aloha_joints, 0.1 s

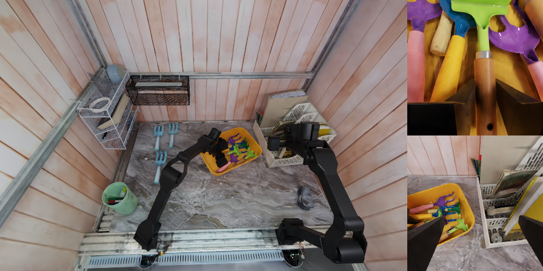R joints 0 68 74 -44 -1 -1, 349 -306 293, 79 1 -62, 1 -100 0, 86. L joints -34 139 110 -34 20 33, 439 -61 19, 17 -53 -83, -95 -31 0, 18. Camera -111 67 892, 63 -2 -77, -2 -100 0
[-0.597, 2.428, 1.926, -0.589, 0.347, 0.579, 0.21, -0.008, 1.193, 1.293, -0.765, -0.013, -0.012, 1.00]

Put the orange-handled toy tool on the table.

[-0.597, 2.423, 1.929, -0.595, 0.346, 0.582, 0.00, -0.008, 1.193, 1.293, -0.765, -0.013, -0.012, 1.00]
